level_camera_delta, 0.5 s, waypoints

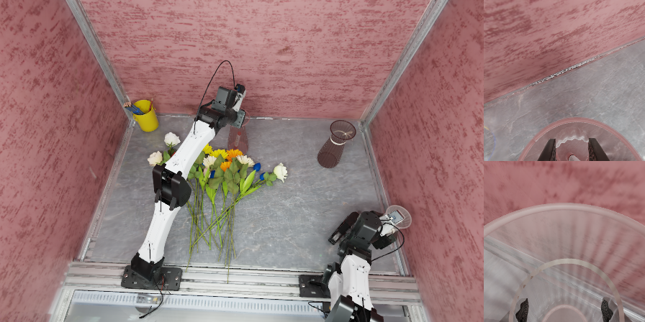R 508 869 300, 85 32 41, 44 -1 -90, 66. L -8 771 718, 35 65 68, 89 0 -46, 30. Camera 988, 0 84 54, 100 -1 0

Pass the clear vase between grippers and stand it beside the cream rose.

R479418501492482505459 L492390451533515478501
